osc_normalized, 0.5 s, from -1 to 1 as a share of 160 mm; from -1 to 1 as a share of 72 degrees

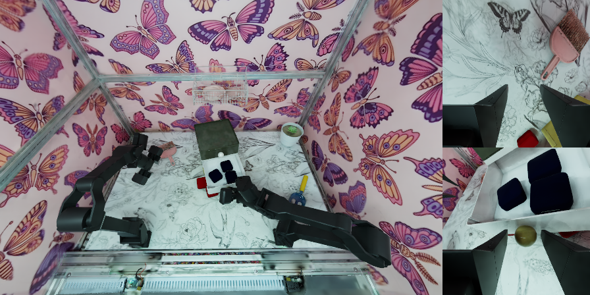R 180 -82 109, 58 55 -60, 28 -83 -48, 45. L 307 298 107, 32 -1 -95, 87 -38 30, 45. Camera -133 -50 799, 63 0 -77, -1 -100 -1

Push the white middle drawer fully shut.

[0.540, 0.123, -0.009, 0.002, 0.002, -0.003, -0.08, 0.000, 0.000, 0.000, 0.000, 0.000, 0.000, -0.05]
